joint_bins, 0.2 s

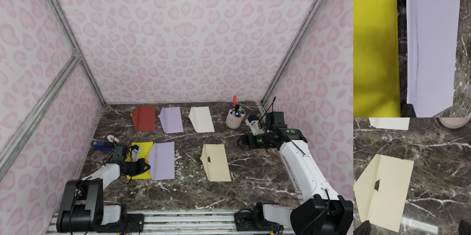R joints -4 72 66 -58 -16 -10, 299 -280 193, 44 24 -87, 21 -97 -16, 90. L joints 1 77 27 -16 38 -13, 248 205 35, 31 -62 -72, 0 -76 65, 0. Camera -114 55 890, 63 0 -77, -1 -100 0

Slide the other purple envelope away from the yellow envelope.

128 128 128 128 128 128 255 118 122 131 125 121 117 0
